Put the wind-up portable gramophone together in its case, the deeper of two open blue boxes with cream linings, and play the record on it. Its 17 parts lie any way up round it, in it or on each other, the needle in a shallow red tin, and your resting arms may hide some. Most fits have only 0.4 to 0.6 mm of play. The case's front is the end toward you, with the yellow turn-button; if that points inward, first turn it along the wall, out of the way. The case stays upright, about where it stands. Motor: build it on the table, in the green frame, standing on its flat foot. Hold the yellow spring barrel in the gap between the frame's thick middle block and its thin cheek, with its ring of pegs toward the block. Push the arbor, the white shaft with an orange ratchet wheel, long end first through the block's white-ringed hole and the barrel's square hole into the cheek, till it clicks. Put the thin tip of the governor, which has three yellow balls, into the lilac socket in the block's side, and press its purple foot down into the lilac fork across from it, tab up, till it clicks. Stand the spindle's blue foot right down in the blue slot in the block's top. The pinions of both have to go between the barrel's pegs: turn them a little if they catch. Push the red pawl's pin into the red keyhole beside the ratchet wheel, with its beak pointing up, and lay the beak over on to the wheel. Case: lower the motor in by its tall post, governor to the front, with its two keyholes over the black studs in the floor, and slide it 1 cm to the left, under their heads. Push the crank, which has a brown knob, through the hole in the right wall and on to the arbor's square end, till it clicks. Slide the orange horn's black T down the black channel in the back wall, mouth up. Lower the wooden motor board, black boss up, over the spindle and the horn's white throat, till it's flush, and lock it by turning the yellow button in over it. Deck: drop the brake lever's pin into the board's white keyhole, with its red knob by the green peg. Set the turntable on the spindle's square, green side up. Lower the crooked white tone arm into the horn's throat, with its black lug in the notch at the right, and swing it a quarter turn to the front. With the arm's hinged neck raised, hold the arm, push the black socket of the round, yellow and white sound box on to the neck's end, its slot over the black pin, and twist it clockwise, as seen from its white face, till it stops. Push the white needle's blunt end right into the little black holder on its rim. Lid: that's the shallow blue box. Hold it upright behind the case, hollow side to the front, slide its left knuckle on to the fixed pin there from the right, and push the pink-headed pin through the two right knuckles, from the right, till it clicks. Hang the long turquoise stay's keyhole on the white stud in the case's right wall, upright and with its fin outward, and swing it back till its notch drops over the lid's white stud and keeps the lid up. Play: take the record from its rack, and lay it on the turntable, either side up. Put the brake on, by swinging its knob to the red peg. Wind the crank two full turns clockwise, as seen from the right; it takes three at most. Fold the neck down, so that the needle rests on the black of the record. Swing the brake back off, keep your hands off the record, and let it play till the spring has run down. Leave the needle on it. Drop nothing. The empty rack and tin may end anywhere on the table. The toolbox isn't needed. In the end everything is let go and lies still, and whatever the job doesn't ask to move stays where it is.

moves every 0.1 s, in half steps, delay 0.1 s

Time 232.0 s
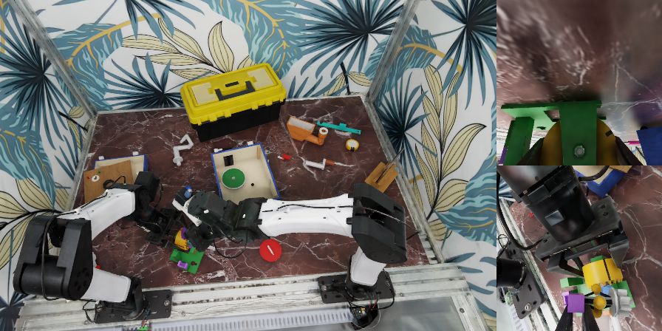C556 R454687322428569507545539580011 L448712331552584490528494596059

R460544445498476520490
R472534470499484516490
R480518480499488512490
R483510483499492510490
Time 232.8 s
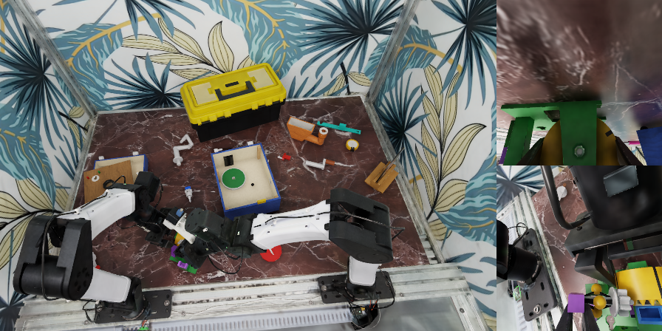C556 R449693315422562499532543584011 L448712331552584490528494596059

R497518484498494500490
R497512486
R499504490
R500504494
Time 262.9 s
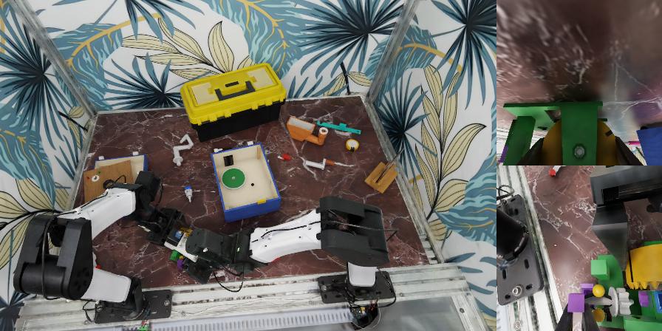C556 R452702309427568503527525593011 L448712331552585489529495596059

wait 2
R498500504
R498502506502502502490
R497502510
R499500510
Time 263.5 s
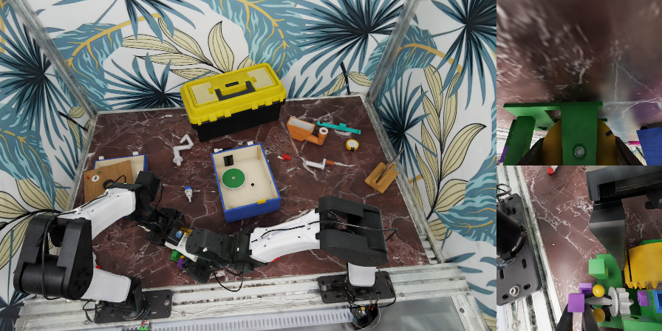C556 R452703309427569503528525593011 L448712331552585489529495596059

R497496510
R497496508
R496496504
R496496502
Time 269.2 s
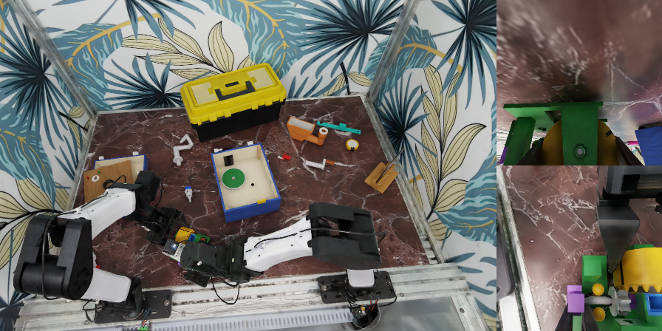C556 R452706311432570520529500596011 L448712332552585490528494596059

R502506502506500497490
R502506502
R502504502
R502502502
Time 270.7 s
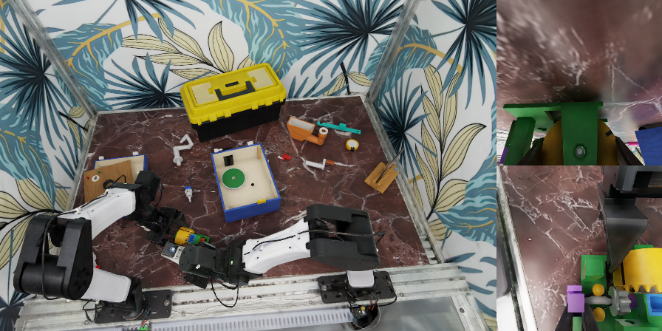C556 R452707311433570523528495596011 L448712332552585490528494596059

R522540498501500488490
R526546498501498486490
R530550499501498484490
R532556497500498482490
R536560497500498480490
R536558497500498480490
R536558497500498480490
R536560497500498480490
R536558497500498480490
R536558497500498480490
R534558497500498480490
R536558497500498480490
R534558497500498480490
R534558497500498480490
R536558497500498480490
R524542498499500486490 L500500498500500500514
R514524499501500492490 L500500498500500500509
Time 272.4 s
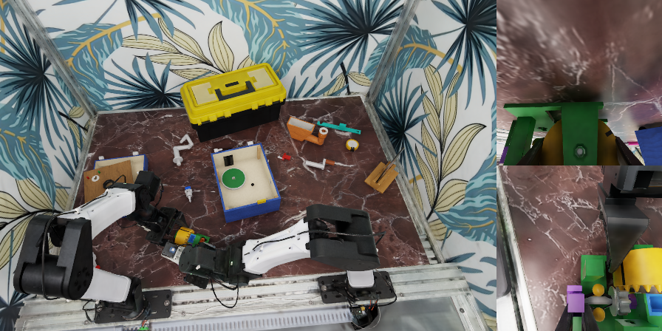C556 R452707311433570523528495596011 L448712332552585490528494596060

R508512501500500496490 L500500498500500500508
R502502502498500500490 L496504506
R502502502498500498514 L481506512506502502500
R502504502498500498506 L466508517506502502500
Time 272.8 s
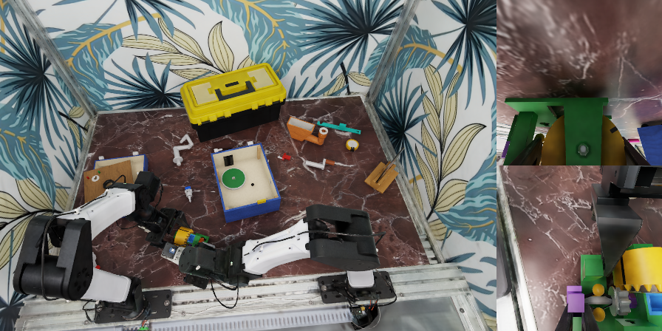C556 R452707311433570524528494596011 L449712331554584488528496596068

R502504500 L446510524504502504500
R503506492 L431512538508502505500
R517502485 L430478550517514509500
R532500479494496500500 L435442563531526517500
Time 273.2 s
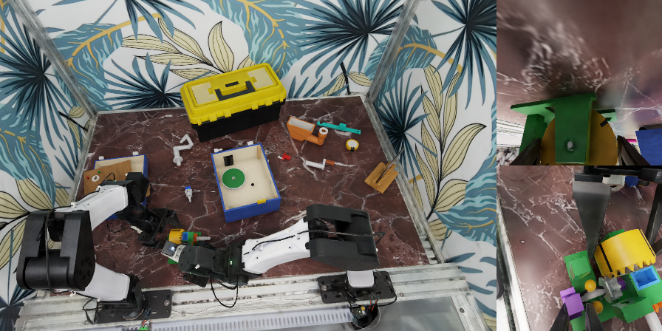C556 R452706313434570527531492595017 L442712331555582486526499597068

R547466468492494499500 L443420580550542524500
R557430463492494499500 L446416590562552531500
R537410515491496491500 L446416590567556536500
R515410561492496481500 L446416592567558540500
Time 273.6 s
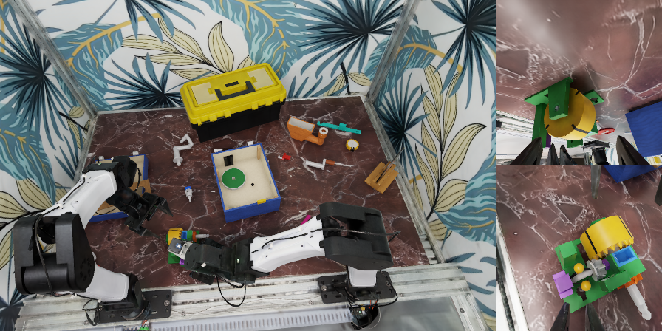C556 R457701314436570530533490594017 L435699338547588491543487590068

R509446609489496467540 L448410590569560544500
R519482632486496457540 L450402590568562546500
R542526622478490448540 L451390586570560548500
R557548607470484445539 L449382584570560550500
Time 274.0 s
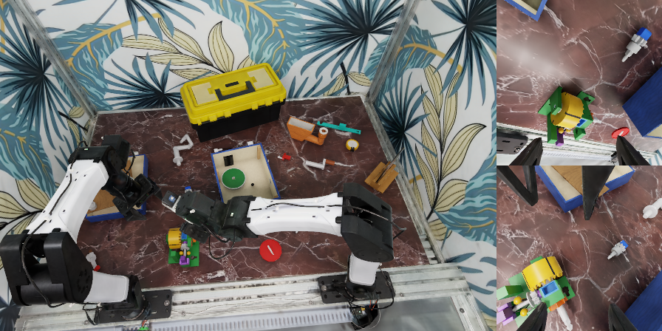C556 R456686340444574538542486590061 L431685345533594502568475569068

R574540596464482451529 L450372576570558554500
R578522595461482461510 L448364570570558556500
R589510584458484470500 L449356562567556560500
R596510574454484474500 L449348554567554562500
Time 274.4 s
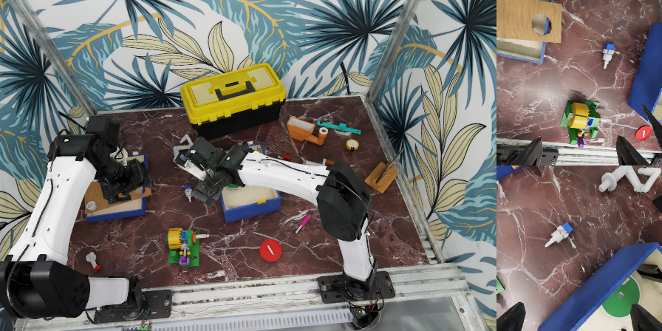C556 R467688369465587533543484589094 L427667349517597518589477539068

R598540554452484480500 L456368548560544555500
R591566542451484486500 L460390547552532547500
R557588495458482493500 L468424548539518533500
R515590463466482499500 L477446554534510523500
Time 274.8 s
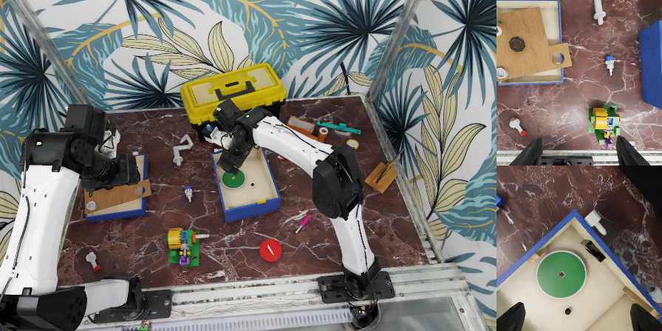C556 R486692390477594523545490589094 L423652348504595532598491515068

R481558444475480506500 L483456559533504515500
R462532445481482512500 L487458561533502511500
R460516452485486513500 L489458561533500511500
R466514455485488513500 L489458561533500509500
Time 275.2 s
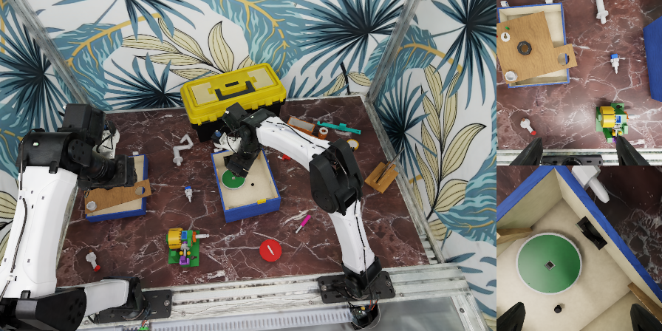C556 R490699389480597517543493590094 L422651347501595532599496511068

R468514453483488511500 L491460561532500507500
R470514453483488511500 L493464558530500504500
R471510457485490511500 L496474550524498502500
R479506468487492509500 L499482540520498500500
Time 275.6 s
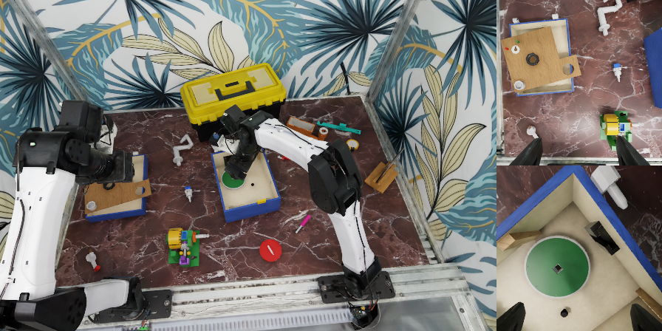C556 R488701387478597514541496591094 L421648350497592539599498510068

R487500483491496507500 L499486532514498499500
R493496493496498506500 L502492522510500499500
R498496498 L501496514506500499500
L501498508
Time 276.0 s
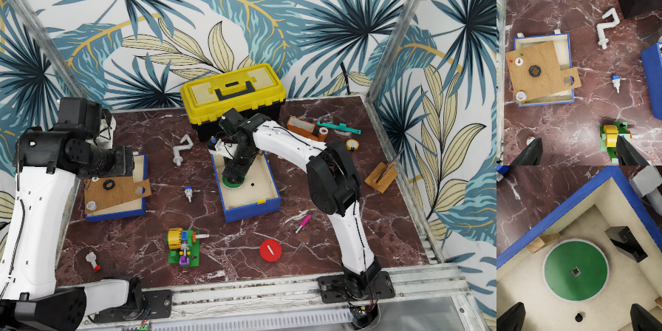C556 R486701383474596509538502592094 L421646354497589545599498510068

R502498502
R504498504 L502504498
R504498504 L502504496
R504498504 L502504496
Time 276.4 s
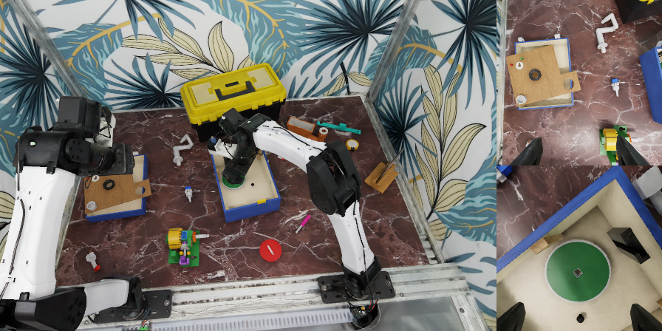C556 R485701383474596508538502593094 L421646355497589546599498510068

R502498502 L502504496
L500504496
L500504496
L502504496
L502504496
L500504496
L500502498
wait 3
R496520504500486498500
R492536503500474498500
R492540503500474498500
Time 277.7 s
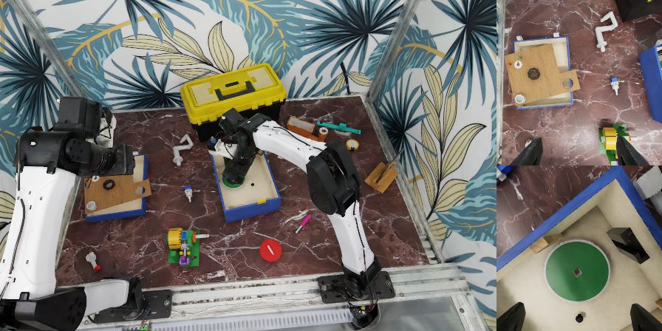C556 R486702383474596508536502593094 L421646355498589545599498510068

R486546503498480500500
R484542503498488502500
R484540503498492504500
R484540503498496504500
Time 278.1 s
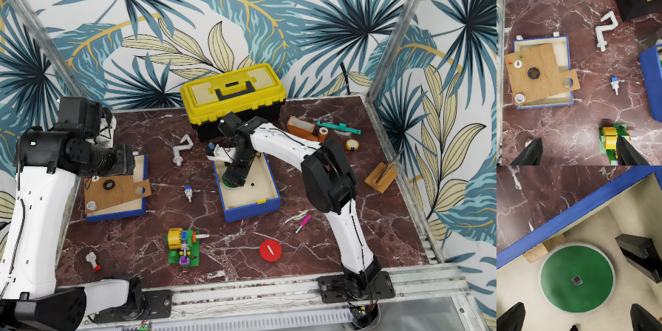C556 R485706383475597507527500596094 L421646355498589545599498510068

R488538499
R490540495
R493540493494498501500
R490542495494498501500
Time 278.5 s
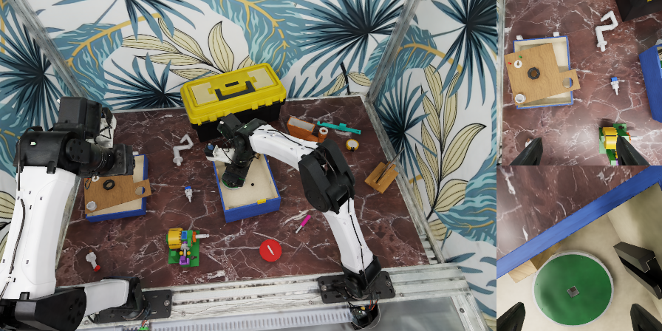C556 R484709385474596508527499596094 L421646355498589545599498510068

R493542493494498500500
R493536493494498500500
R497530492494498500500
R497526492
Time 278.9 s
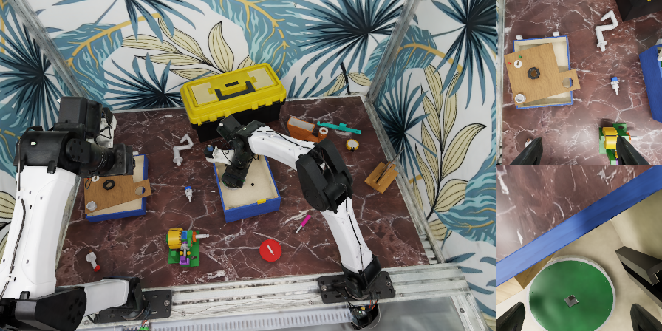C556 R483711385474596508527500596094 L421646355498589545599498510068

R497524492
R497524492
R499524492
R499522492
R499516492
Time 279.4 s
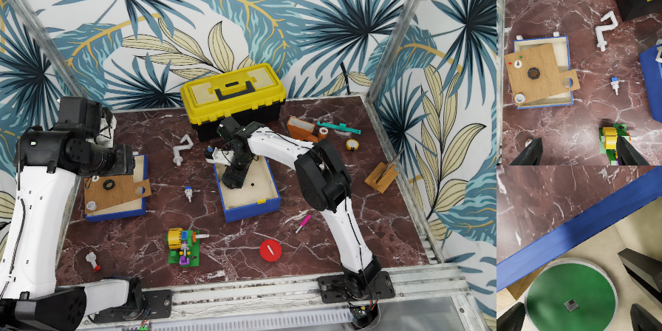C556 R483713385474596507527501596094 L421646355498589545599498510068

R498506496
hold
hold
hold
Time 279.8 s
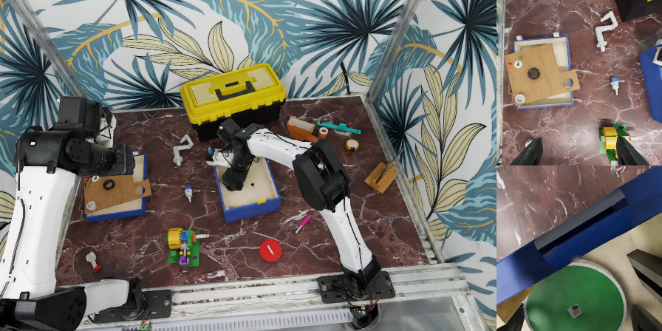C556 R483715384474596505526502596094 L421646355498589545599498510068

R500498500500500500490
R500498500500500500490
R500498500500500500494
hold
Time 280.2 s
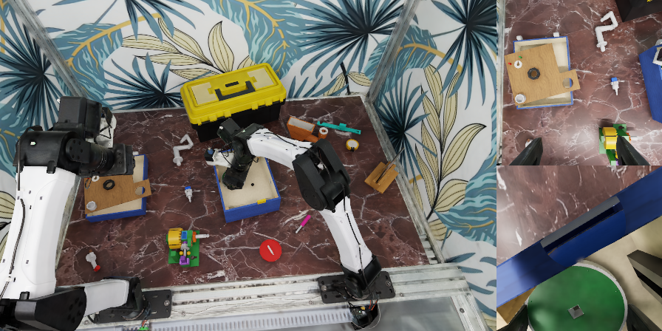C556 R483714384474596505526502596085 L421646355498589545599498510068

hold
hold
R500498500500500500460
R500498500500500500460
R500498500500500500460
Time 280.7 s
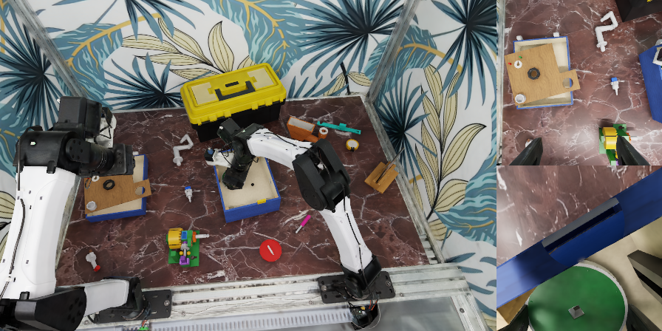C556 R483714384474596505526502596084 L421646355498589545599498510068

R500498500500500500460
R500498500500500500460
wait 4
R500482500
R500466500
R502436500
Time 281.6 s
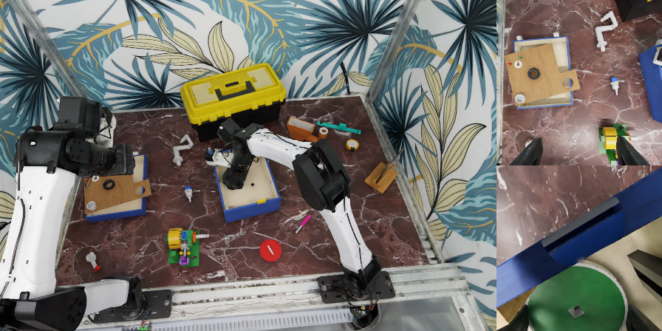C556 R483714384474597504526503596084 L421646355498589545599498510068

R502410504
R519374512
R541348515504504502490
R583348515504506502490
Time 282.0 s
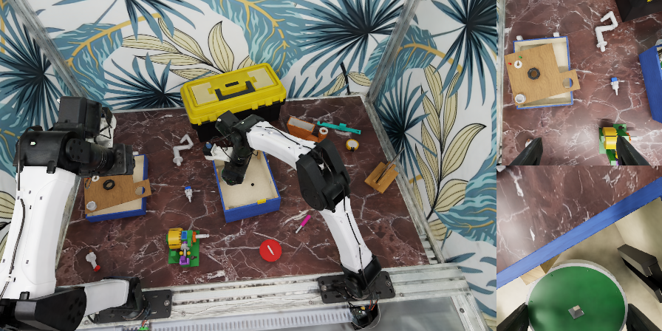C556 R483705384475597503526504597084 L421646355498589545599498510068

R623354516504510504490
R658396505504512504490
R669440496504512502490
R665488476502510502490
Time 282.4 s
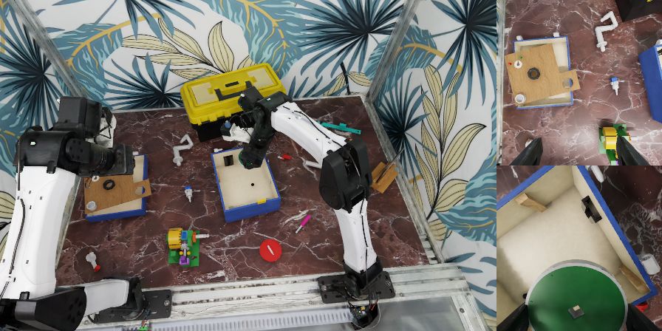C556 R502689388475597505533503594084 L421646355498589545599498510068

R647510472506508504490
R625536470509506509490
R608548475515504511490
R580576485519502512490
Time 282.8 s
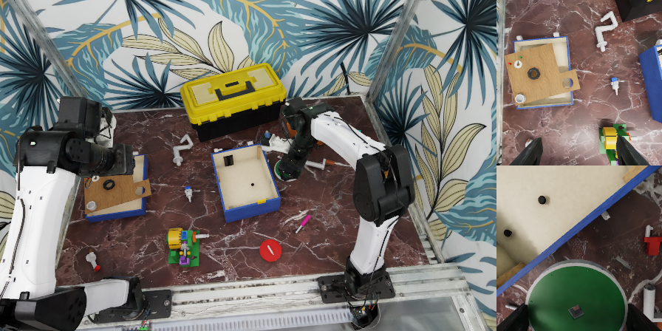C556 R529696380479598501540508591084 L421646355498589545599498510068

R557598493521502512490
R530582504521500512490
R515556513523498512490
R499514532525498512490
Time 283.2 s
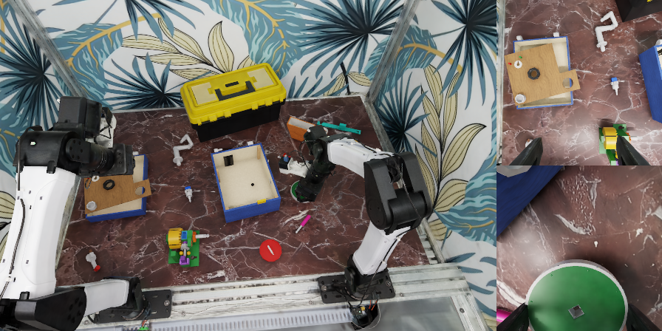C556 R541714372479598500543509590084 L421646355498589545599498510068

R493494534521498510490
R492482527517500507490
R492482519511500507490
R495482514509500507490
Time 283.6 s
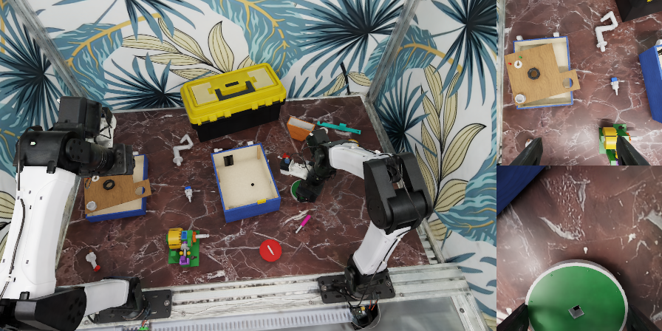C556 R542717374477597506542504591084 L421646355498589545599498510068

R495484510507500507490
R497484508508500505490
R498486506506502502490
R500492502
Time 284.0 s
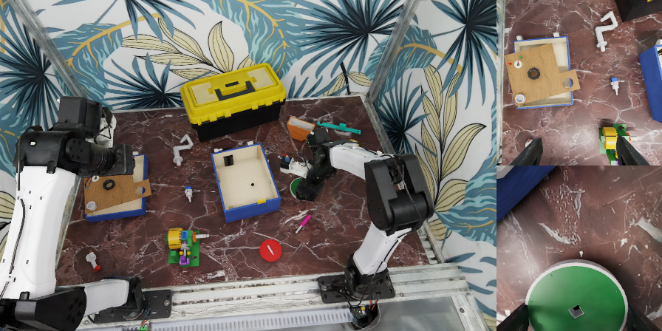C556 R541715375475596509541502591084 L421646355498589545599498510068

hold
hold
hold
hold
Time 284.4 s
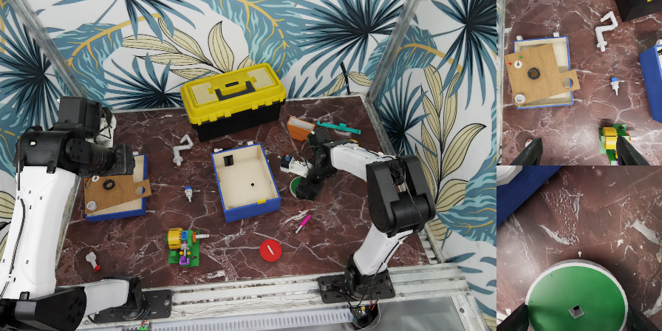C556 R541714376474596510541501591084 L421646355498589545599498510068

hold
R500508500
R502514500
R502518500
R502522502498500502490
R502518502
R502522502
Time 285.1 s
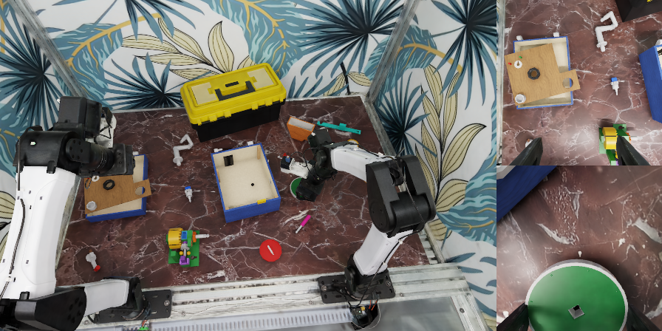C556 R541715376474596511542501591084 L421646355498589545599498510068

R500526498
R498530496
R498532496
R500528498
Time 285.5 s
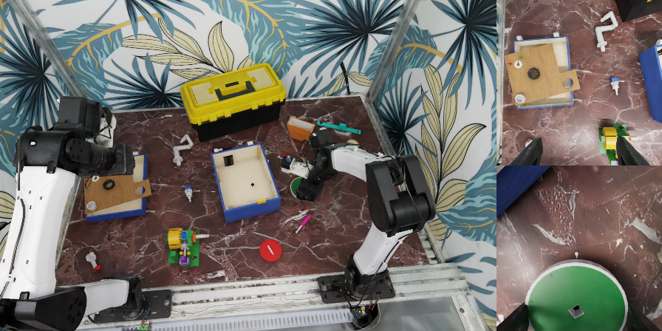C556 R541716376473596512542501591084 L421646355498589545599498510068

R500524498
R500520498
R500518496
R500518494
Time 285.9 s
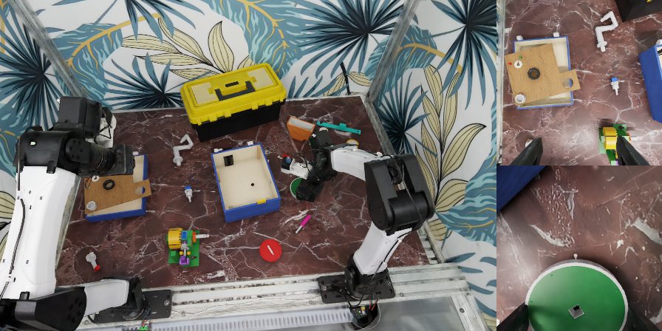C556 R541717376473596512542500591084 L421646355498589545599498510068

R500520494494498498490
R500516494
R500510496
R500500500500500500490
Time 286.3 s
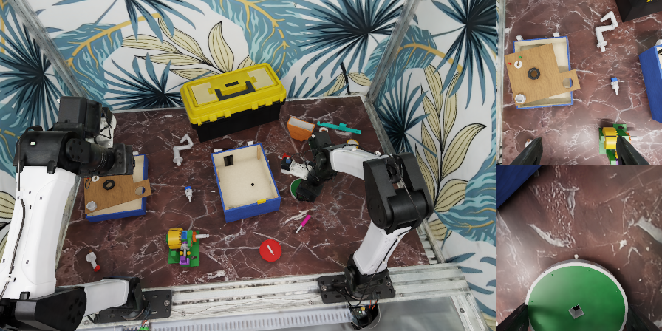C556 R541718376473596511542501591084 L421646355498589545599498510068

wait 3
R500500500500500500514 L508522519500498502500
R500500500500500500509 L517544540502496504500
R500500500500500500508 L533582563503492506500
L544610580507486507500
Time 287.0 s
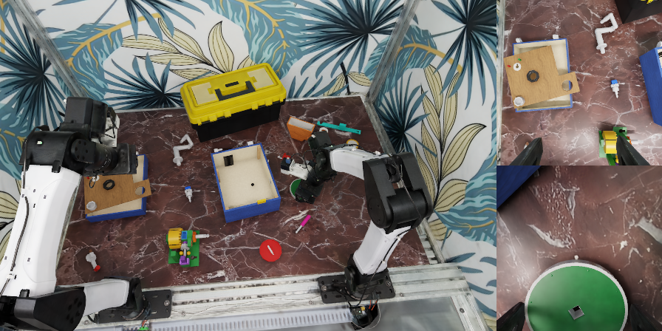C556 R541719376473596511542501591092 L423649357496589546600499510068

R504482496 L555622581513482507473
R508468495 L559618581522480506473
R516428499502510498500 L563614567530478504485
R522388506504520498500 L564614555534476503500
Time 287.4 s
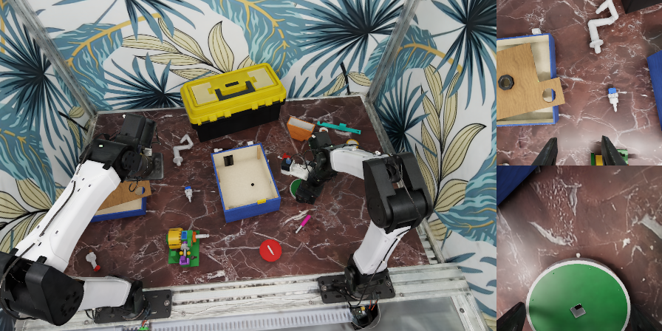C556 R542718375473596509542503591092 L433671366491589545599504512041

R526340522512544501500 L565616534536476501500
R534316525514566499500 L567614520540476499500
R544314506510580501500 L561612495545476496500
R549320486506588502500 L554610478547476492500
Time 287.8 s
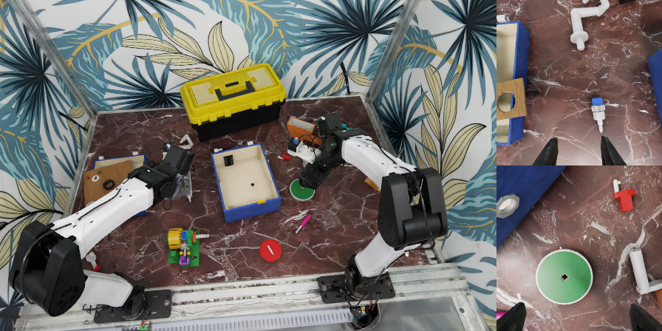C556 R544696381474594522558497581092 L445693366485583553598506518040

R559328463503592506500 L536580477545476488500
R562332449505594510500 L521550486541478487500
R568336429509594513500 L508512503533482487500
R569338417511594515500 L499498510523486490500
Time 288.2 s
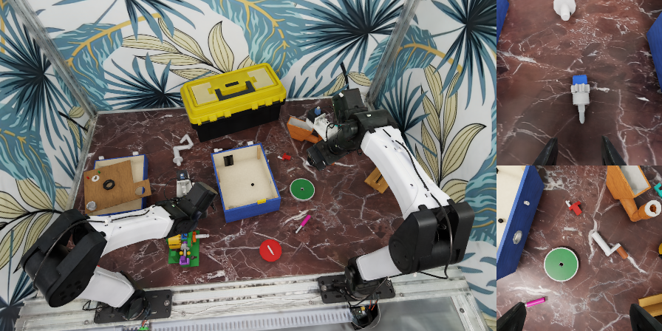C556 R550668380481591538586496552092 L451708360484575565597501524040

R563372421509580515500 L493496507514490495500
R554406432507564513500 L490502501506492500500
R540454453501544506500 L488506495502494502500
R528480472498528502500 L487510491
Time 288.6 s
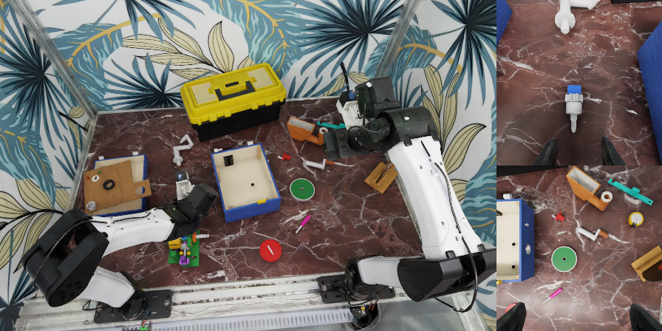C556 R557648371488587548598503521092 L452706362484570570596494527040

R519486486500518498500 L489510491
R517482491504514498500 L493508493
R514480495506510497500 L498504498
R514480499508510497500
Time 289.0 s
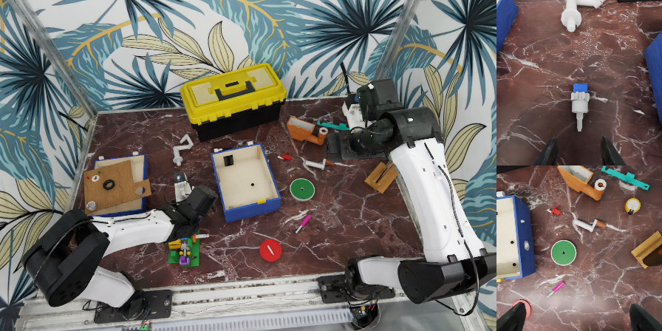C556 R559649368490588546599504514092 L451707361482570570596495529040

R510482499508506497500
R508486497506504499500
R504488498
R500492498
